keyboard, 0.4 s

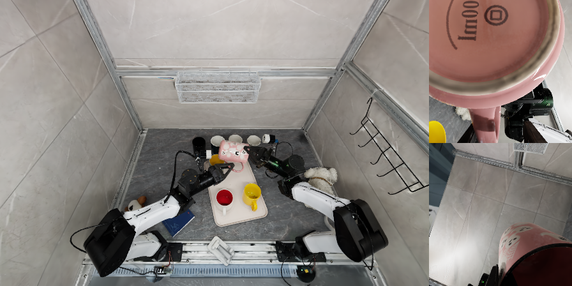R 136 570 440, -87 -23 44, -10 95 30, 7. L 66 614 380, 87 -6 49, 12 -94 -32, 43. Camera 891, 0 77 64, 100 0 0

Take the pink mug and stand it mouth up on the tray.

R> d16 f1 w6 k2 e1 l9 x7 L> a35 r9 s20 x1
